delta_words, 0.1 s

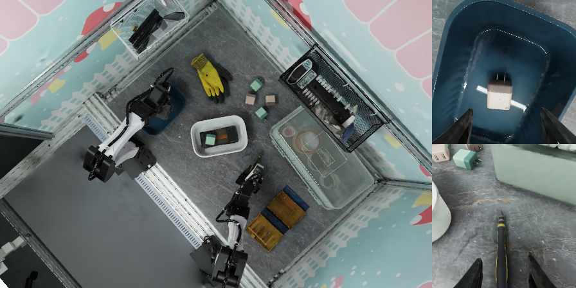R 171 1454 -37, 40 60 69, 87 -1 -50, 47. L -236 1420 240, 10 97 24, 92 0 -39, 69. Camera 1517, 0 100 5, 100 0 0

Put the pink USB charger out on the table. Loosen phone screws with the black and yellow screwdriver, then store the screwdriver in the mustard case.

R left 2 away 2 tipaway 0 open 1 L left 6 up 6 near 4 tipnear 1 tipleft 1 close 1
